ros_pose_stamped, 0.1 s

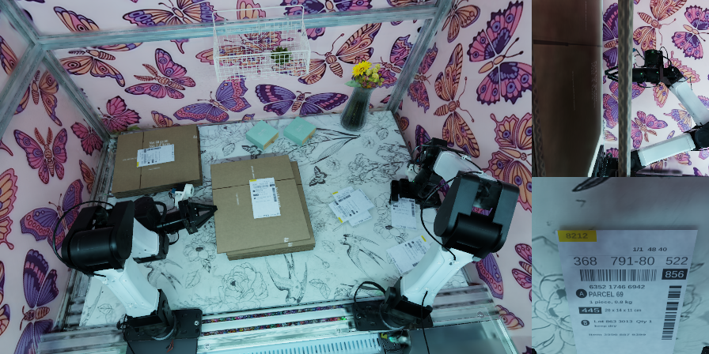R 315 -433 43, -1 1 -100, -23 -97 0, 94. L 288 171 117, 30 -95 -5, 2 -4 100, 6. Camera -82 12 876, 53 0 -85, -4 -100 -3
right_pose: {position: {x: 0.3153, y: -0.4325, z: 0.0431}, orientation: {x: -0.993, y: 0.115, z: 0.007, w: 0.002}}
right_gripper: {position: 0.0939}
left_pose: {position: {x: 0.2883, y: 0.1711, z: 0.1166}, orientation: {x: 0.714, y: 0.112, z: 0.101, w: 0.684}}
left_gripper: {position: 0.0063}

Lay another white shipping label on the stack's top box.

right_pose: {position: {x: 0.3156, y: -0.4322, z: 0.0422}, orientation: {x: -0.993, y: 0.116, z: 0.007, w: 0.006}}
right_gripper: {position: 0.0945}
left_pose: {position: {x: 0.2893, y: 0.1709, z: 0.1266}, orientation: {x: 0.711, y: 0.117, z: 0.102, w: 0.686}}
left_gripper: {position: 0.0000}
